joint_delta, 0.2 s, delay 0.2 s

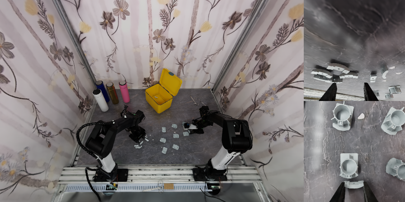R joints -2 100 57 -48 -25 -99, 283 -242 27, -1 42 -91, 99 10 4, 28. L joints -27 99 59 -56 21 -74, 210 133 34, -23 -26 -94, 73 -69 1, 41. Camera -131 62 897, 63 -1 -77, -1 -100 1

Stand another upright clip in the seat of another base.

R501508498490491505495 L500500500500500500501
